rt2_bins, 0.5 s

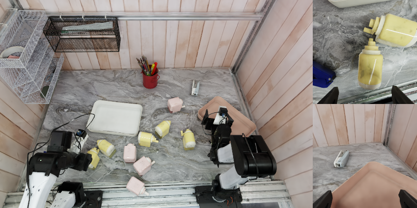R 355 -344 108, 97 -20 -14, -21 -98 -1, 94. L 146 281 119, 35 -10 -93, -29 -96 -1, 75. Camera -125 -12 932, 55 -3 -83, -4 -100 1

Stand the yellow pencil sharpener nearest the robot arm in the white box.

0 128 128 128 128 128 128 0 137 117 96 129 127 119 53
